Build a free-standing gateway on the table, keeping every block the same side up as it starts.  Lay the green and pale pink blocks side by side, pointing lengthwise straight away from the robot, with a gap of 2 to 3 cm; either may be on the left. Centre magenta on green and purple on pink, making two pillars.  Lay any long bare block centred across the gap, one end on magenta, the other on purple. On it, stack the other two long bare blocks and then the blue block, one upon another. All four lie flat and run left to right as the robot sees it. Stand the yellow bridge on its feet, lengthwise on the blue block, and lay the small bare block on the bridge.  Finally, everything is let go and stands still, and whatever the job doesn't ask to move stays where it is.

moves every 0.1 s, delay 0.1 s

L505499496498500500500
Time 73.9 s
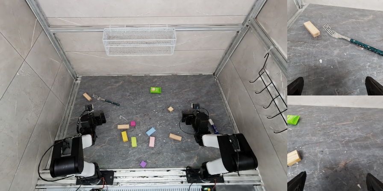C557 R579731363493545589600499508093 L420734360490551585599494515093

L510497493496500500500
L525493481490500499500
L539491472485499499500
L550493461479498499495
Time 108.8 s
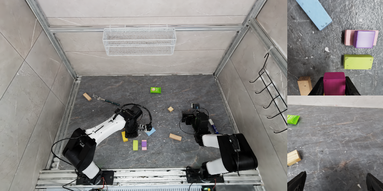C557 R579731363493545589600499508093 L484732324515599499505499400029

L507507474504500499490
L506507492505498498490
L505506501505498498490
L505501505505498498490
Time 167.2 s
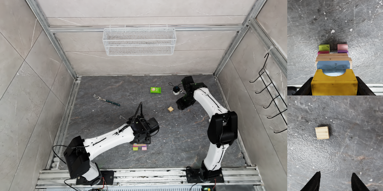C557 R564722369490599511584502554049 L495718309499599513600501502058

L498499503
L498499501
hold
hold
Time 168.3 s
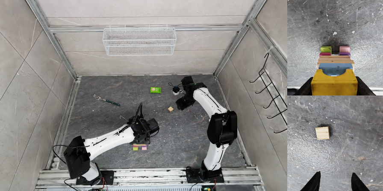C557 R563723369490599511583502555049 L495719310497599516600502503058

R463534520501494501500 L502500501500500499525
R469534518502495501500 L501499501500500499525
R482524515503498501500 L501499500500500499521
R490514512504500502500
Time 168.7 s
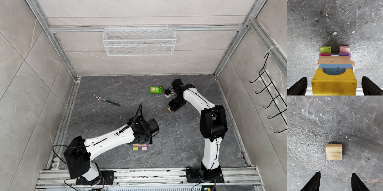C557 R553734372490599507579503561049 L495720310497599516600502503081

R495507509503501501500 L501493500
R497505505 L500488500
R498505502 L500468501
R498505501 L500449502
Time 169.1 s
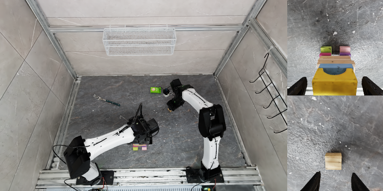C557 R552736375489599510579502562049 L494719310497599515600503503082

R498505500 L480453522503495499500
R498505500 L456471538504490501500
R498505500 L434494550504487505489
R499504500 L431503556505488505489
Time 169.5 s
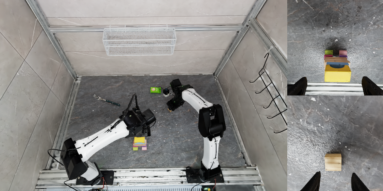C557 R552736375489599510579502561049 L492706316501598519600498509082

R500503499 L436509556505490505485
L442509560507492503492
L448508559508493502492
L452509557508494502500
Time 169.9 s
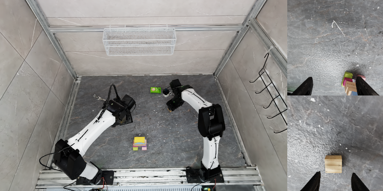C557 R551737375489599510579502561049 L467708335492597523595501530063

L461511549506496503500
L468512543505497503500
L481509531504500502500
L488505524503501501500
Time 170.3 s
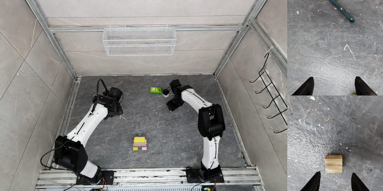C557 R551737375489599510579503561049 L454711348487595527592501539060

L495502516502501501500
L498502512
L499501510
L499500510
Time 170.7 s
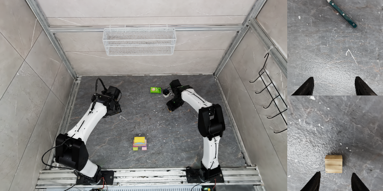C557 R551737375489599510579503561049 L452712350487595528592501539060

L499499510
L499499509
L499497507
L500497504
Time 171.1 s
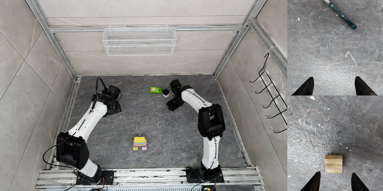C557 R551737375489599510579503561049 L452713352487595528592502539060

L500498502
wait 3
R495502503500499500500
R490505506500498500500
R491510506
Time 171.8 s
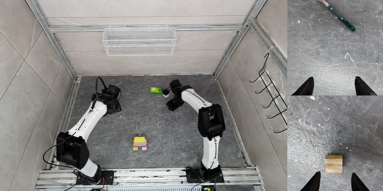C557 R551737375489599510579503561049 L452712353487595529592501538060

R492512507
R496512507
R498511507
R498509506
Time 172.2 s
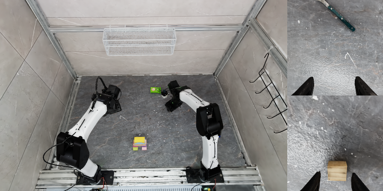C557 R549740375489599509578503562049 L452712353487595529592501538060

R499508503
R499507502
R499507501
R500507501
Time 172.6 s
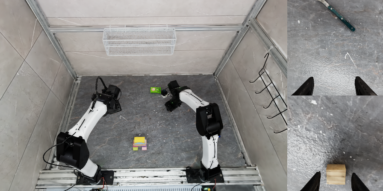C557 R549741376489599510578502562049 L452712353487595529592501538060

R500507501
R500506500
R500503500
hold
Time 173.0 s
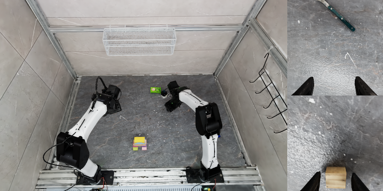C557 R549742376489599510578503562049 L452712353487595529592501538060

hold
hold
R500500500500500501461
R500500500500500501460
R500500500500500500479
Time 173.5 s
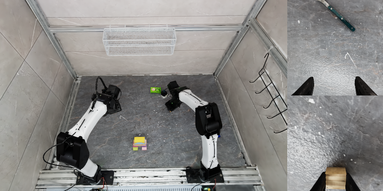C557 R549743376489599510578502562030 L452712353487595529592501538060

R500500500500500500481
R500500500500500501481
R500500500500500500481
R500495500
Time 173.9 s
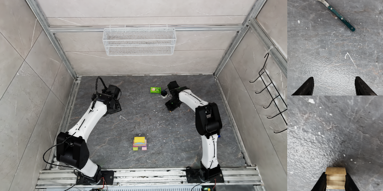C557 R549743376489599510578502562029 L452712353487595529592501538060

R499491499
R500476500
R500461500
R486447485501493501490
R472440470502486501490
R459439452502479501490
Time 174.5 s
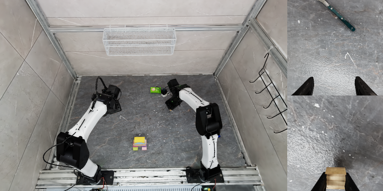C557 R548737375489599509577503564029 L451712353487595529592501538060

R452440442502476501490
R454448439501476501490
R458456437499477500490
R460461438498477500490
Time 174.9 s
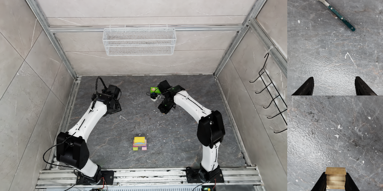C557 R531721360486599508559502581029 L451712353487595529592501538060

R460463437498477500490
R458461438500478500490
R456457440501478501490
R455457441502478503490
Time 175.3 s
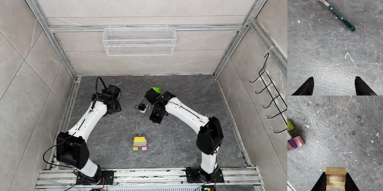C557 R516715340487599501536504593029 L451712353487595529592501538060

R456459441502479503490
R460470443501480502490
R461478445501481501490
R473496460500485500490
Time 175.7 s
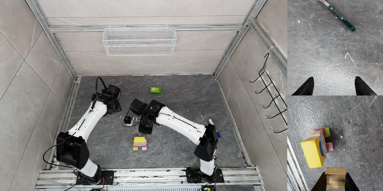C557 R499706321484599499512502599029 L451712353487595529592501538060

R483511474499488499490
R494515490499494499490
R498515499
R497509501
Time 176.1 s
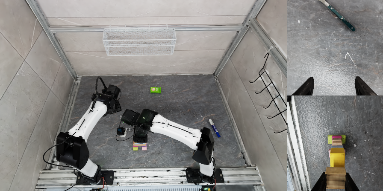C557 R494709312486599497500503600029 L451712353487595529592501538060

R497504501
R497500501
R498499500
R499498500
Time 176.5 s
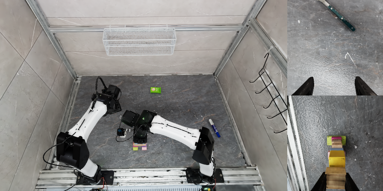C557 R493711312485599497500503600029 L451712353487595529592501538060

hold
hold
hold
hold
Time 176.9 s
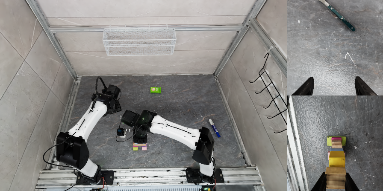C557 R493711312485599497499503600029 L451712353487595529592501538060

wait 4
R501499501
R503500502
R502502502
R502503502
R502503502
R502503502
R502502503
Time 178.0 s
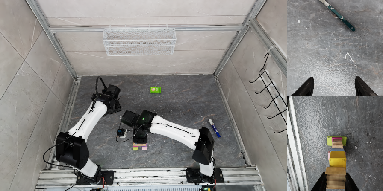C557 R493712312485599496498504600029 L451712353487595529592501538060

R501501503
R501499503
R501499502
R501499502
R501499502
R501499502
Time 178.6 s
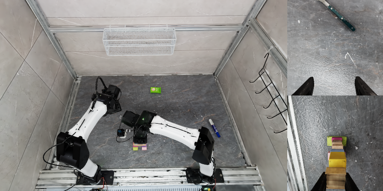C557 R493713312486599496498504600029 L451712353487595529592501538060

R501498502
R501498501
R501498500
R501498500
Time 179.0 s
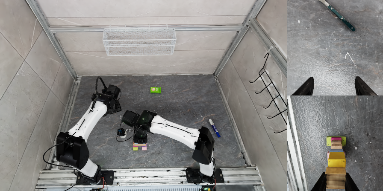C557 R493713313485599496499504600029 L451712353487595529592501538060

R501498500
R501498500
R501498500
R500498500501500500526
R500499500501500500526
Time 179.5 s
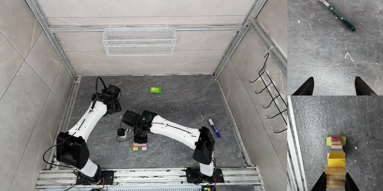C557 R493712313485599496499503600031 L451712353487595529592501538060

R500499500501500500520
hold
hold
hold
R500496500
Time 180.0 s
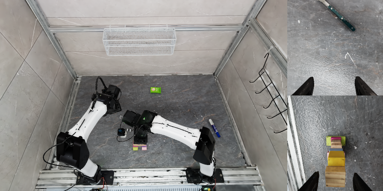C557 R493712313485599497499503600054 L451712353487595529592501538060

R500492500
R500476499
R499461500
R518459506500500501509
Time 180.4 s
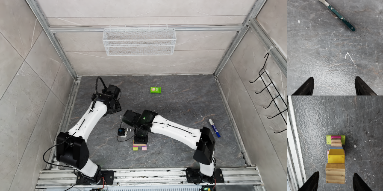C557 R494709313484599498499502600054 L451712353487595529592501538060

R541473510499500498509
R562496512497500494513
R567504513497499495508
R553507509497497498500
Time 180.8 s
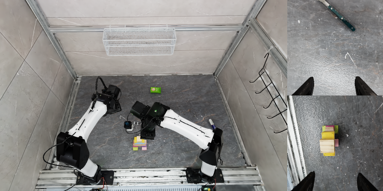C557 R505700318484599500502501600068 L451712353487595529592501538060

R540508507498496500500
R520507505498495501500
R509506503498496502500
R500504502499496502500
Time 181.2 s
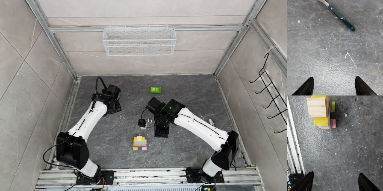C557 R520701320486599498501502600070 L451712353487595529592501538060

R498503500498497502500
R497501499
R497501499
R497501499
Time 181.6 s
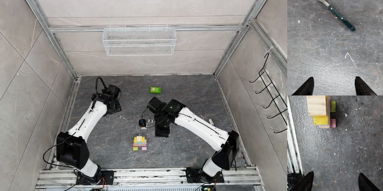C557 R520702321485599498499502600070 L451712353487595529592501538060

R498501499
R498501500
hold
hold
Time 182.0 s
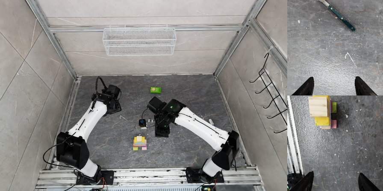C557 R520702320484599497498503600070 L451712353487595529592501538060

hold
hold
hold
hold
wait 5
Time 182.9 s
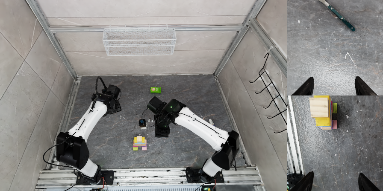C557 R520702320484599496498504600070 L451712353487595529592501538060

hold
hold
hold
hold
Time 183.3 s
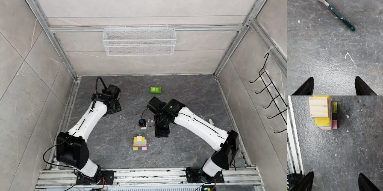C557 R520702320484599496498504600070 L451712353487595529592501538060

done
